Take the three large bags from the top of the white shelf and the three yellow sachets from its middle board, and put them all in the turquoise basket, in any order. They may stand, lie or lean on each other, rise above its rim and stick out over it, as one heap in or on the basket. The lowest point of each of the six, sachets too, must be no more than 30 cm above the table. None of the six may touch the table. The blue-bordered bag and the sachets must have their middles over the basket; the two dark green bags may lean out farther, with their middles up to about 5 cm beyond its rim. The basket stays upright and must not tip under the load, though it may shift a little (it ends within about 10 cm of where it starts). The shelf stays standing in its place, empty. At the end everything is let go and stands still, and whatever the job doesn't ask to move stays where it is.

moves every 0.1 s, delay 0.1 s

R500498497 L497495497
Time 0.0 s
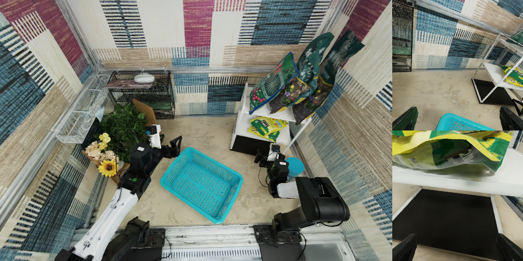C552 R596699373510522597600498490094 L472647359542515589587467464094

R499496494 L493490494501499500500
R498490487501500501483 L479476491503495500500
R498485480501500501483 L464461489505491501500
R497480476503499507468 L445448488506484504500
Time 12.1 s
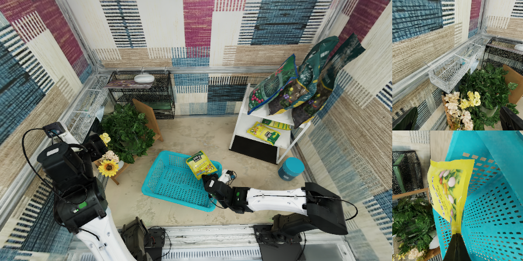C552 R506695333454549574521587455000 L404608326445521581583500556094

R513548501499504492500
R518549502498505490500
R521548502496506488500
R522546502496506487500
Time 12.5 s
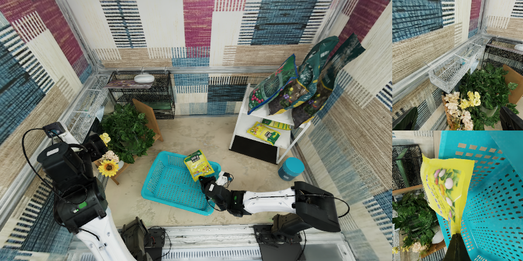C552 R503696333450544575517590459000 L404608326445521581583500556094

R524547501495506486500
R525548500494506486500
R525548499494506485500
R526548499493506485500
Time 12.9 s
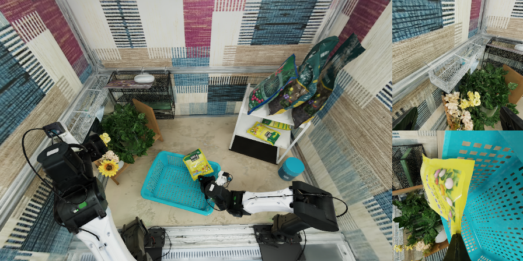C552 R502695333449542575515590460000 L404608326445521581583500556094

R526549499493506484500
R526549499493506484500
R518536500495504489500
R511522500497503493500
R506512500498501496500
R501507500499500498500
R502509502498500495500
R506508506500502493500
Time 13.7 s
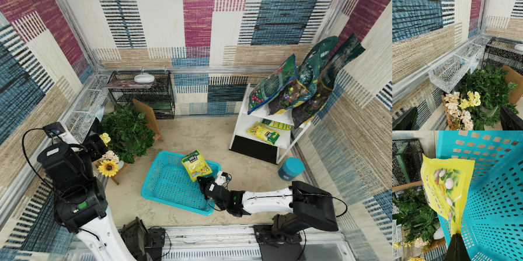C552 R500696331445544571517589458000 L404608326445521581583500556094

R508509509500503489500
R509510510500503486500
R508512511500502483500
R508515510499501481500
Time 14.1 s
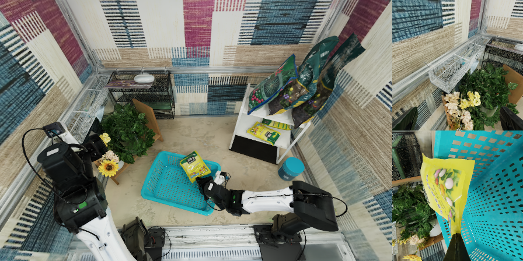C552 R499696331446547569523588458000 L404608326445521581583500556094

R509518509498499480500
R509521507498497478500
R510524504497495477500
R510527503496494476500
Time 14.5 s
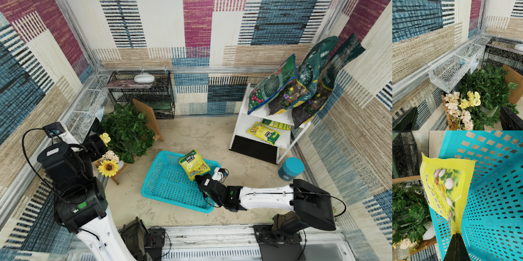C552 R498696334448552568532585459000 L404608326445521581583500556094

R512530501496494475500
R514534500495493473500
R516538498495492472500
R518542497494492471500
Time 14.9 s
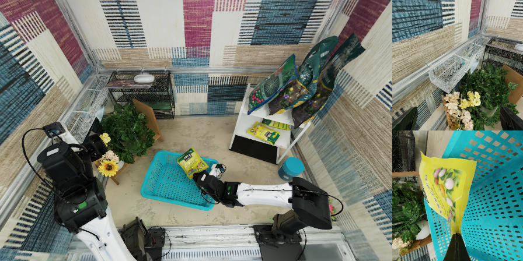C552 R496695336450556566542582462000 L404608326445521581583500556094

R519545494493491470500
R520548492491490468500
R520551488490488467500
R521553485489487467500
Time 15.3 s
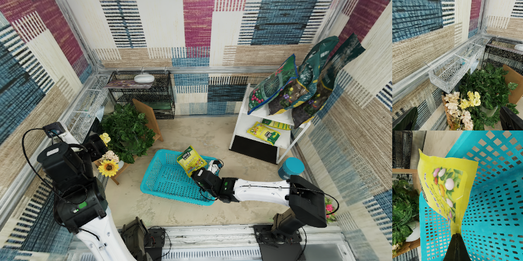C552 R495696338452562562553577465000 L404608326445521581583500556094

R524552484490488468500
R526551484490489468500
R527550484490490468500
R528549484490490468500
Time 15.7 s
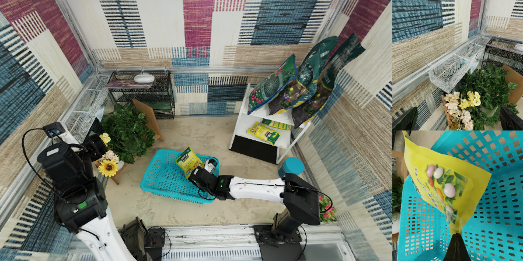C552 R492700335453569555567568471000 L404608326445521581583500556094

R530548482491490468500
R530546481491491469500
R530544479493492470500
R529539481495493471500
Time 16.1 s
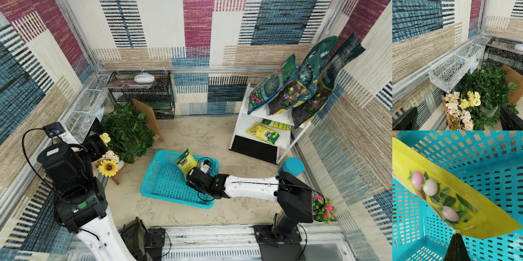C552 R493709329459581541582553477000 L404608326445521581583500556094

R524527487499495476500
R511509495503495485500
R504498503505498492500
R500500500500500500500
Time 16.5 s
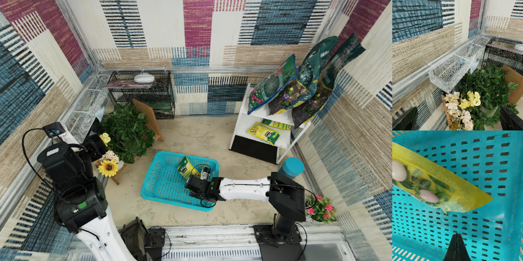C552 R498717321471590532592535482000 L404608326445521581583500556094

R500500500500500500500
R501500503
R503498508504502499500
R504498510506503498500
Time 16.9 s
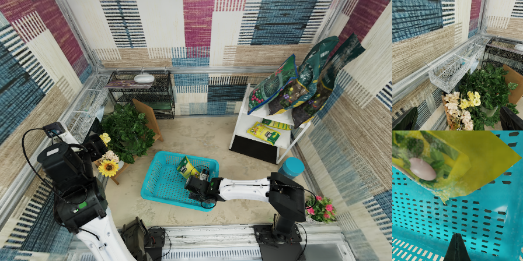C552 R497718318469592525592536483000 L404608326445521581583500556094

R504498512507503498500
R505497513507504498500
R505497513507504498500
R505494513506503497500
R505491513505503496500
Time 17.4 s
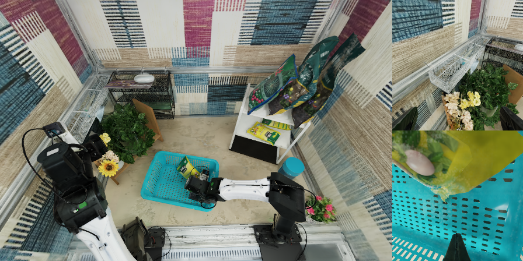C552 R497718318469592525592536483000 L404608326445521581583500556094

R507485514501502493500
R509479515498502491500
R513477516496501490500
R521482514492501488500
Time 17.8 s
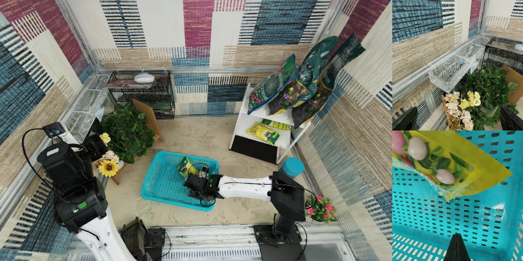C552 R497711321472593524593533482000 L404608326445521581583500556094

R532489511489500485500
R538492509488500485500
R542495506489499486500
R543498504491499488500
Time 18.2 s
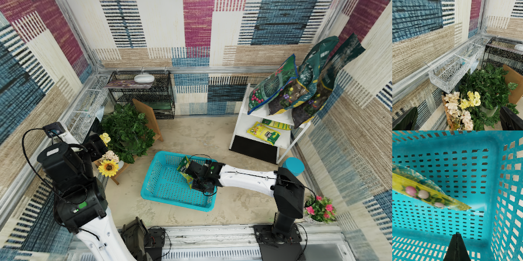C552 R506708325483597515595520478000 L404608326445521581583500556094

R541498500494499492500
R539496499497499495500
R539494496
R538492496
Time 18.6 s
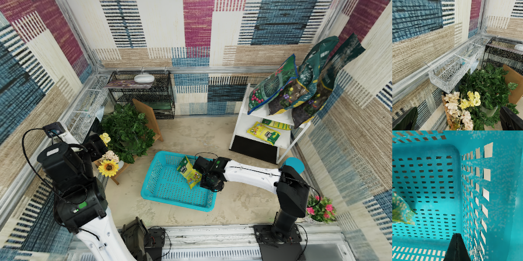C552 R516709324488599509597514478000 L404608326445521581583500556094

R541494495
R542496495
R538497495
R533498496500500497500
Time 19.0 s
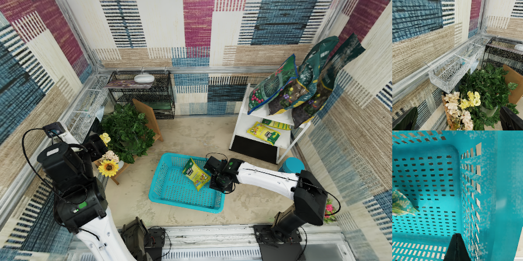C552 R526708323486599509596515478000 L404608326445521581583500556094

R523499497500500496500
R516500499500500496500
R512501499500501496500
R512501499500501496500
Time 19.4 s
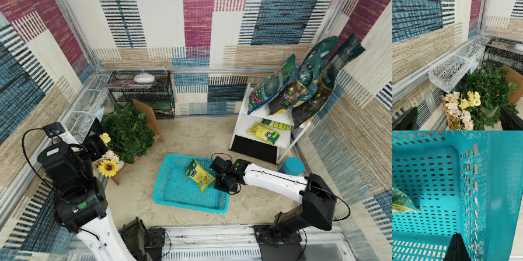C552 R529707322486599509597516479000 L404608326445521581583500556094

R512500499500502496500
R512500499500502496500
R512500499500502496500
R511500499500501496500
R509501500500501496500
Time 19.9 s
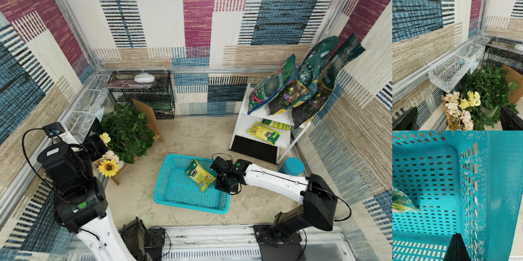C552 R531707322487599509597515479000 L404608326445521581583500556094

R506501501
R503500501
hold
hold
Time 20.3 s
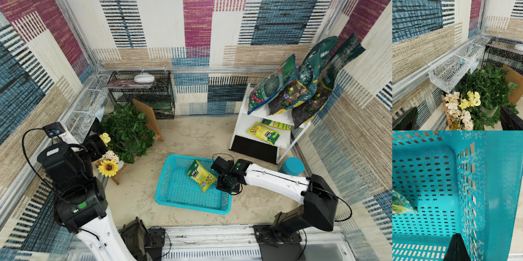C552 R532708322490599509597512478000 L404608326445521581583500556094

hold
hold
R498500501
R498500501
R498500501
R498500501
R498500501
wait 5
R495495503500496501514
R492491505500493502508
R489486510500482504516
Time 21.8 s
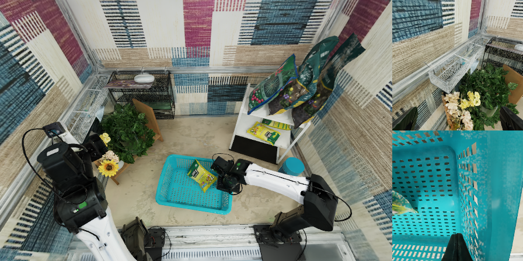C552 R532707322490599509597512480011 L404608326445521581583500556094

R488484512500474505509
R485483513500466507516
R482485512500462509510
R483487511501460510513
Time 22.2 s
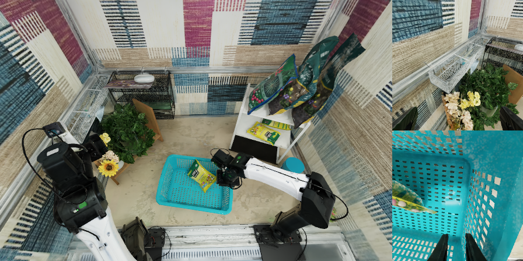C552 R531703328486599507599514503028 L404608326445521581583500556094

R483489510502459511509
R483489511504458512511
R482489512505458513507
R481490514507459514508
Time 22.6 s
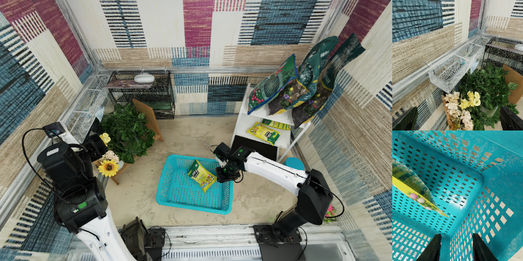C552 R530701332480598503591518537042 L404608326445521581583500556094

R481490515508459515505
R481491513508464515500
R481491512507470514500
R481491508506479512500
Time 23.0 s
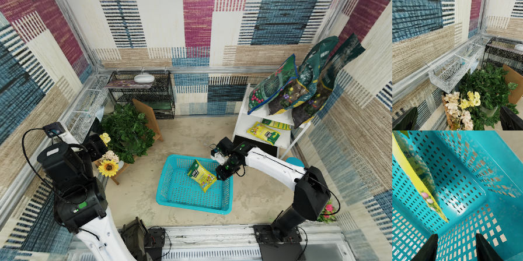C552 R530701335473596499574521564047 L404608326445521581583500556094

R481491505504486511500
R483492503503491510500
R484492503502494509500
R484492504502495509500
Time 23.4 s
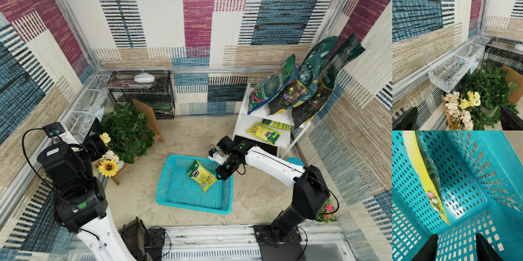C552 R529701336471596498568522570047 L404608326445521581583500556094

R485492504502496509500
R487493504502497507500
R490494503501498505500
R494496502501499503500
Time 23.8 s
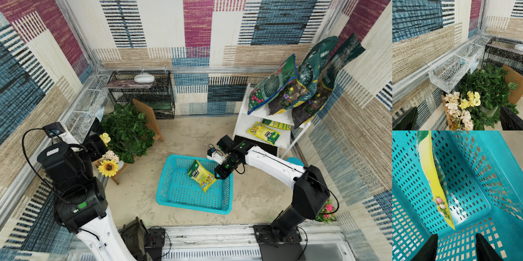C552 R526699336465594498564525573047 L404608326445521581583500556094

R498499500
hold
R502502498
R502502498
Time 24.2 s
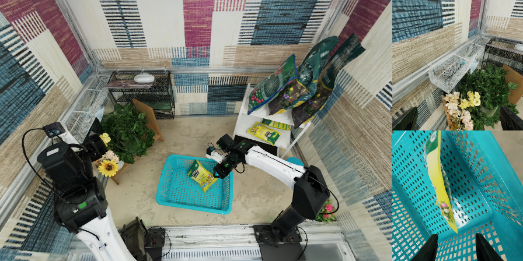C552 R525698337463593499563526573047 L404608326445521581583500556094

R502502498
R502502498
R502502498
R502502499
R502502499
R502502499
R502501499
R502501500
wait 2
R499504497498500500500
R496507496497500500500
R492514493495499500500
R488519493494499501500
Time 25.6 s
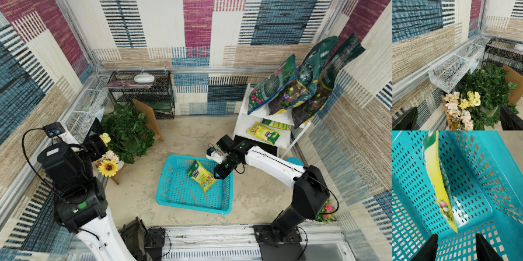C552 R525700336464593498563526573047 L404608326445521581583500556094

R486523493494499502500
R484522494496499503500
R485516497498500503500
R486512499500500503500
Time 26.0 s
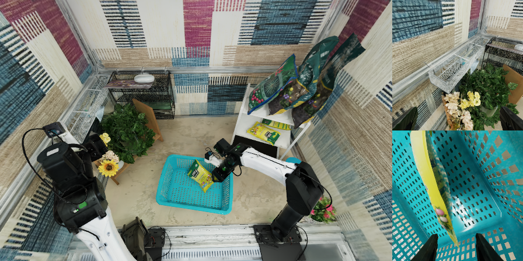C552 R523707334466594493563529572047 L404608326445521581583500556094

R486504498500500503496
R486499496
R485494493499500502487
R484492492499500502489
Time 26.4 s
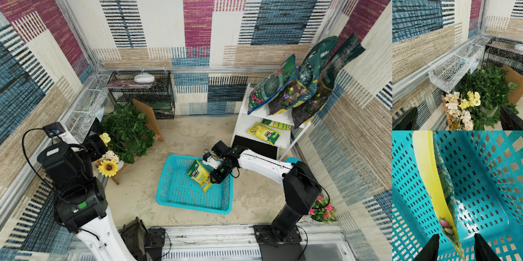C552 R521708333465593493562529573039 L404608326445521581583500556094

R483489491500501502482
R482487491500501502488
R483487493500501502474
R485488494501501502478
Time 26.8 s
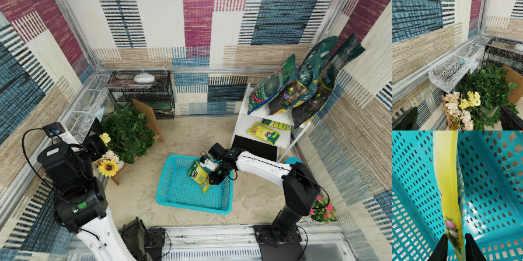C552 R517707329465593491562530572017 L404608326445521581583500556094

R489490497501501502485
R491490499501501502485
R492490500501500503486
R492490500501499503490
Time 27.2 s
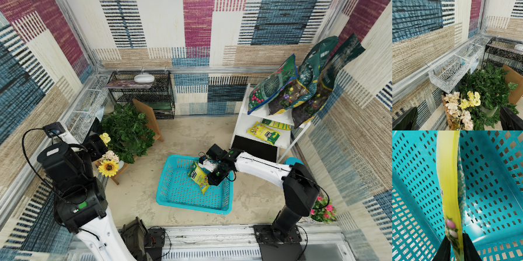C552 R516707328466594492564530571016 L404608326445521581583500556094

R492490500501499503490
R492490500501499503490
R492491501501499503490
R493492502502500503490
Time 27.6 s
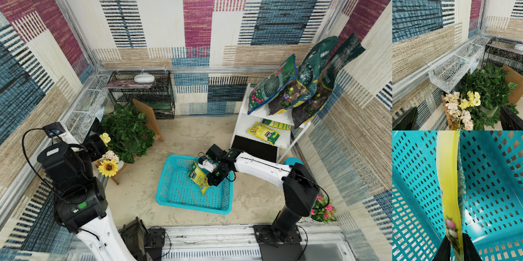C552 R516706328466594491563530572016 L404608326445521581583500556094

R495493504502500503490
R496495503
R496495503
R497496503
R497496503
R497496503
R498497502
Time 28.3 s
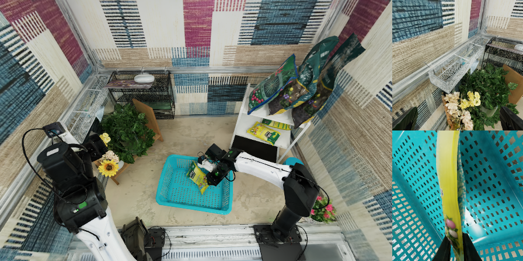C552 R515706328465593492563530572016 L404608326445521581583500556094

R498497501
R499498501
hold
hold
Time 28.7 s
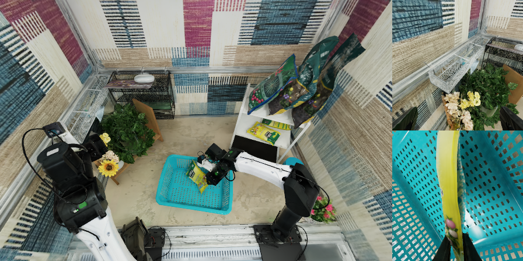C552 R514705328464593493562530572016 L404608326445521581583500556094

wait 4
R499496500499499499490
R497492500
R492492498496495496490
R489497495493491493490
R487509489488486491490
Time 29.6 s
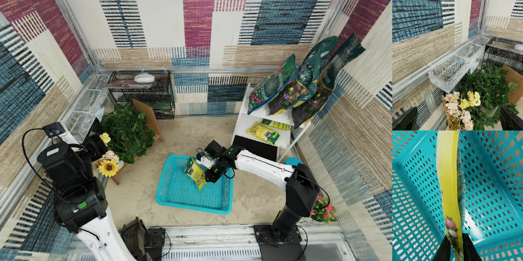C552 R510698331461592494560530574016 L404608326445521581583500556094

R487521482483482489490
R491530476479479490490
R492531474477478494490
R494530474476479498490
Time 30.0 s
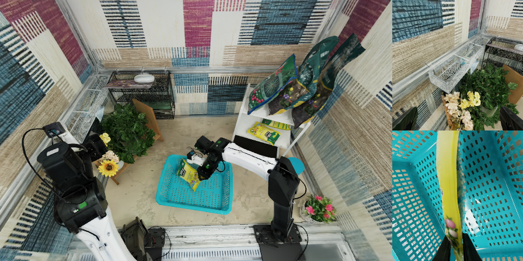C552 R503701330467592477549537579016 L404608326445521581583500556094

R494529476476481502490
R497528479477485504490
R498528480478487505490
R502526483480490504490
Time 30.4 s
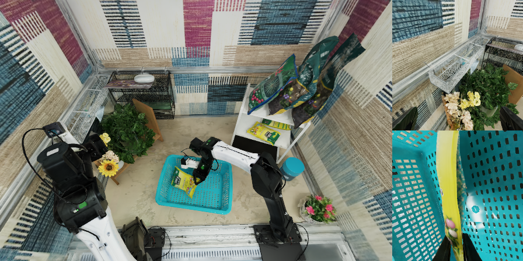C552 R499708328467585458534552578016 L404608326445521581583500556094

R501525484481492504490
R503520484485494501490
R504518484488496499490
R505516484490496497490
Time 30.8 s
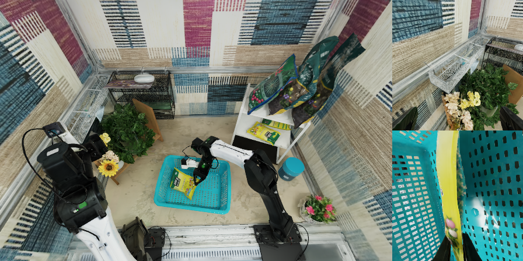C552 R498710328463579451528560575016 L404608326445521581583500556094

R506516484490497496490
R506516484490497496490
R506515484490497496490
R507514485491498495490
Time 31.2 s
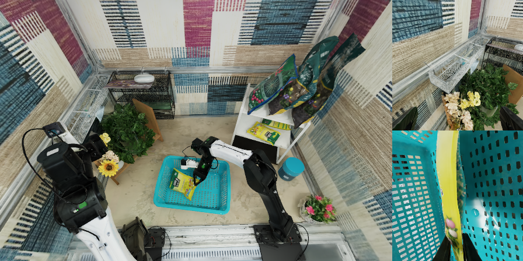C552 R497711327462577448525563574016 L404608326445521581583500556094

R508513488494498494490
R510511491496499493490
R510510493498499493490
R510509495499499493490
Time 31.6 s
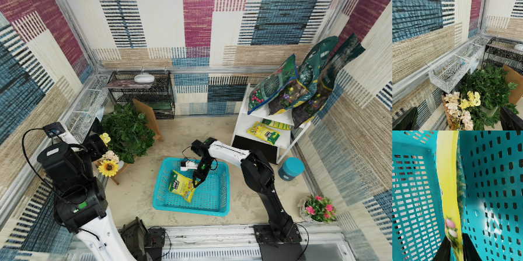C552 R497711325462573444524567570016 L404608326445521581583500556094

R509509496500499493490
R509509496500499493490
R508508497500499494490
R508508497500499494490
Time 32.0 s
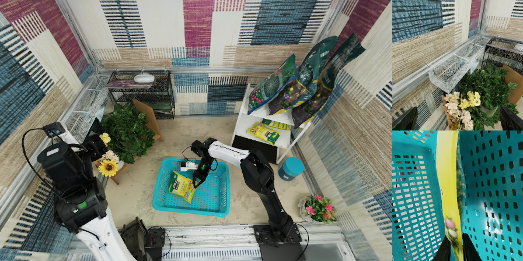C552 R497711325462573443524567570016 L404608326445521581583500556094

R508508497500499494490
R507508498500499495490
R507508498501500495490
R507507498501500495490
R507507498501500495540
R507507499501500495540
R505505501501500496531
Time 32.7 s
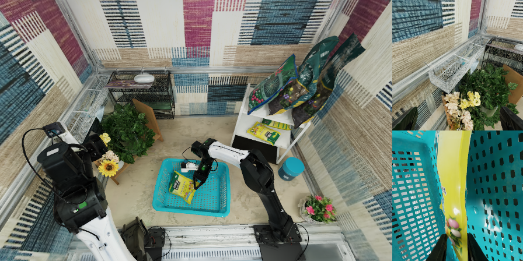C552 R501715322470575441528566570053 L404608326445521581583500556094

R496494508502502503500
R493481514503503507500
R494476517503503507500
R500461521504504508500
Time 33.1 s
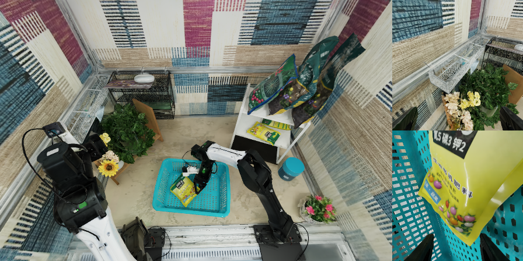C552 R501716322472576441529565570056 L404608326445521581583500556094

R508449525505505508500
R518437523507508508500
R524427519511510509500
R532423514514513509500
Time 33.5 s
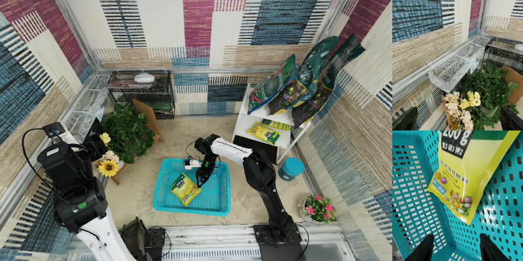C552 R506704329466577447532563571056 L404608326445521581583500556094

R539427508514517507500
R547438504513523505500
R552446504513527505500
R558456510511536505500
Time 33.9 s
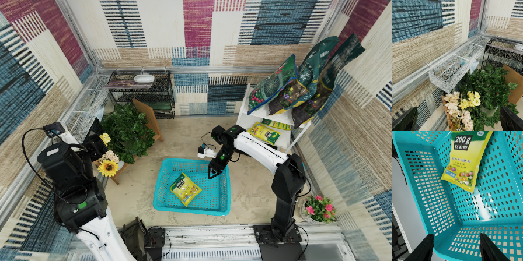C552 R521684329454581465544556570056 L404608326445521581583500556094

R561461517511543507500
R561471523508548508500
R559478527506550509500
R555483529505551510500
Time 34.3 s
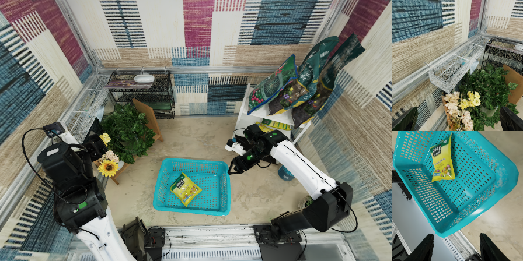C552 R544676332442582494571553545056 L404608326445521581583500556094

R555485529505551511500
R555483527508551513500
R556481526511551513500
R557480525514550514500
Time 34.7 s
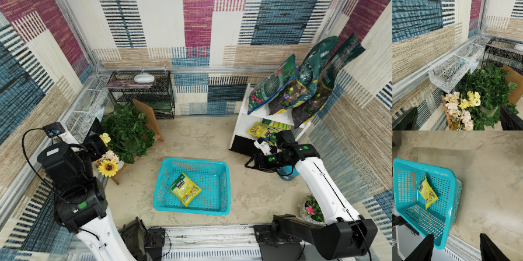C552 R565676336444578528582558501056 L404608326445521581583500556094

R558479525516549514500
R562479525517548515500
R564477525519547515500
R569475525521547515500
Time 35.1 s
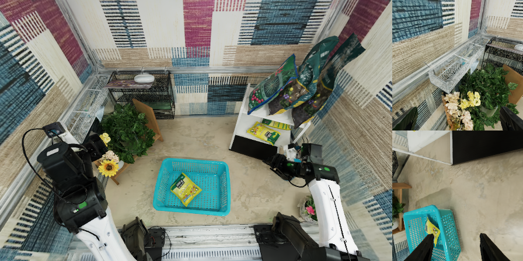C552 R586675340462570560564567462056 L404608326445521581583500556094

R573474524523546514500
R580472525526544515500
R585470525528542514500
R579467532529533513500
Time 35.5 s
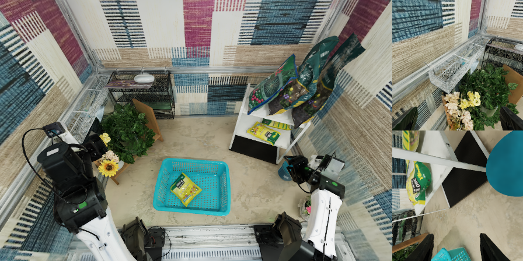C552 R611676343491558581526580446056 L404608326445521581583500556094

R570463539531524510500
R553462552530512508500
R538461560531504506500
R522460565528498502500
